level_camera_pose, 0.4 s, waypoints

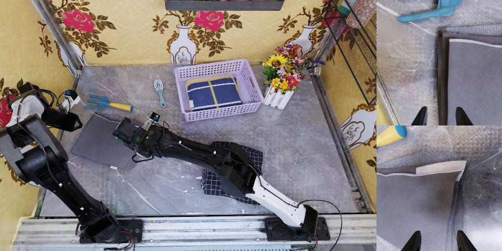R -199 774 387, -34 82 47, 82 50 -27, 41. L -452 771 463, 18 93 31, 95 -8 -30, 32. Camera 839, -1 86 51, 100 1 0
R450694347466582547582550473041 L387693366518593531595492470032

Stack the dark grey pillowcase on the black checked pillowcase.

R449704348466582546583550473042 L388703367518594530595492470033
